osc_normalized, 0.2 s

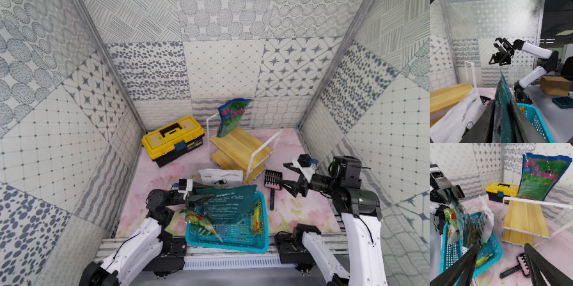R 183 -191 345, 54 75 -39, 81 -58 2, 73. L 137 82 306, 4 -98 20, -100 -5 -1, 27. Camera -107 66 894, 63 -1 -78, -3 -100 -1

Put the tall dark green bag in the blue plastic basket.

[0.000, 0.000, 0.000, 0.000, 0.000, 0.000, -0.61, -0.001, 0.003, 0.012, -0.006, -0.012, 0.003, -0.09]
